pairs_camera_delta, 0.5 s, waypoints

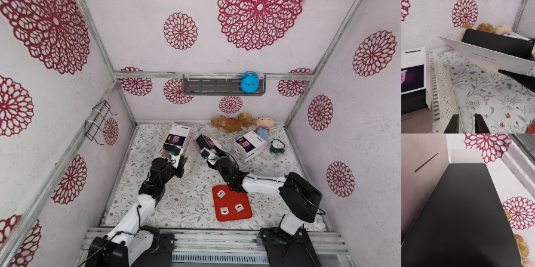R 63 93 890, -35 -56 75, 64 -73 -25, 50. L -84 126 827, 52 -41 75, 84 40 -36, 17. Camera 937, 0 -65 -76

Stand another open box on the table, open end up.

R: position x=+29 y=+22 z=-1 rotation rx=-3.0 ry=-3.7 rz=+25.2 grip=-7 | L: position x=+45 y=+25 z=-26 rotation rx=+2.0 ry=-7.1 rz=-8.2 grip=+7
